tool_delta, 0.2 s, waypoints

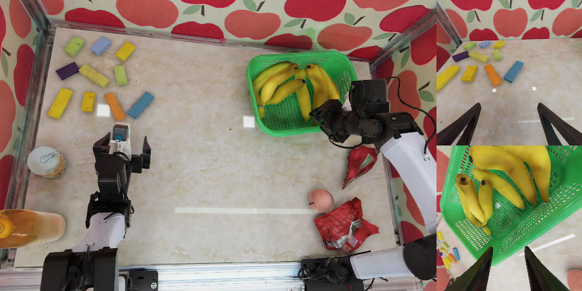R 422 703 288, -12 91 39, 74 34 -58, 48. L -104 781 225, 4 46 89, 100 1 -5, 89. Camera 849, 18 95 27, 98 -19 0

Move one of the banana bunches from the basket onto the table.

R547441553504515521500 L500500500
